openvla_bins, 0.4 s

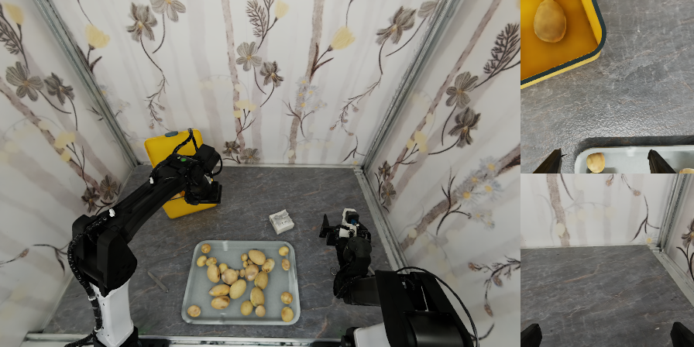R 277 161 771, 11 -62 78, 99 8 -8, 95. L -181 93 778, 3 45 89, 100 -1 -3, 64. Camera 803, 1 -68 -73

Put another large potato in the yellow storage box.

128 128 128 128 128 128 255 158 156 106 117 120 116 174
